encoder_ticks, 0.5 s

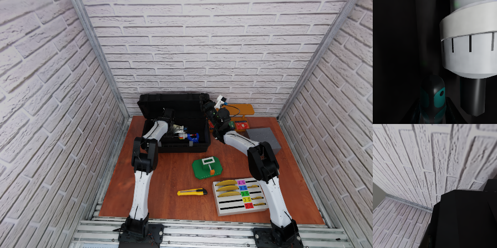R joints 28 138 110 46 -4 82, 610 28 311, 81 50 30, 33 3 -94, 7. L joints -9 138 115 -40 -4 80, 570 222 46, 45 0 -89, -89 -3 -45, 29. Camera -91 82 894, 65 3 -76, 3 -100 -2
2368,3615,3295,2575,2005,2982,7,1941,3616,3360,1588,2002,2959,29

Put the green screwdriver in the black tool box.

2368,3614,3294,2568,2001,2982,6,1947,3687,3475,1497,2023,2951,0
